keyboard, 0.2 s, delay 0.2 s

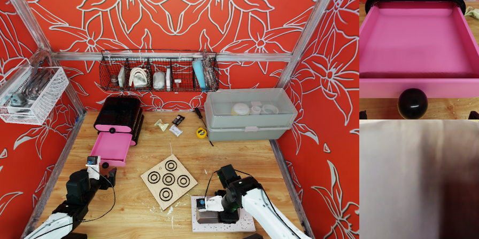R 154 805 213, -21 98 -3, -1 3 100, 65. L -340 773 380, 6 46 88, 100 0 -7, 92. Camera 877, 0 75 66, 100 1 0

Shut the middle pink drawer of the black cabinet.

R> a1 r1 w1 z28
